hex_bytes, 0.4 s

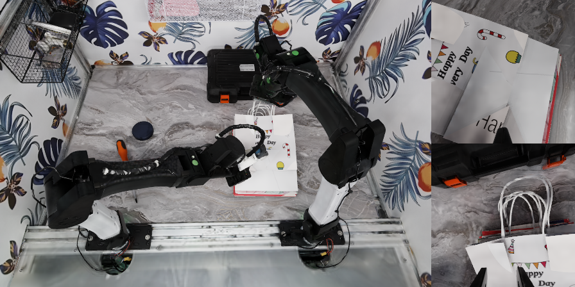R 149 630 531, -7 93 36, 97 15 -20, 27. L 101 693 322, 67 66 35, 32 16 -93, 0. Camera 837, 0 87 50, 100 0 0

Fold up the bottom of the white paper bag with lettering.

7FB803806800800800B468097FD8027FB80280DFFF
